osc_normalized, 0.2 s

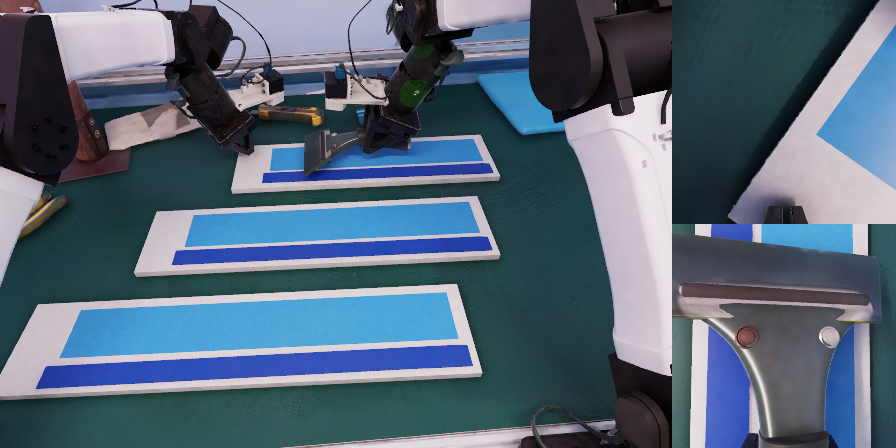R 489 -114 56, 15 46 -87, 99 -3 15, 29. L 537 96 25, 27 -27 -92, -83 -55 -8, 6. Camera -98 -37 462, 70 -2 -71, -6 -100 -3

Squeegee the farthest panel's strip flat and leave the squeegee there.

[0.001, -0.023, -0.028, 0.005, 0.003, -0.002, 0.51, 0.000, 0.000, 0.000, 0.000, 0.000, 0.000, 0.88]
